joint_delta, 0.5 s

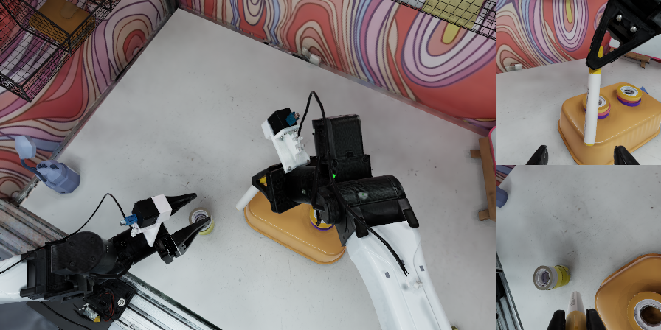R joints 38 110 101 -51 -33 -3, 316 59 200, 1 69 -73, 77 -47 -44, 15. L joints -48 28 5 17 -19 -3, 218 138 177, 86 -49 -10, -49 -87 5, 45. Camera 142 -12 742, 32 18 -93, 47 -88 -1

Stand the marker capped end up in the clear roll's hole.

R709494588467771526493 L959494627213759568501
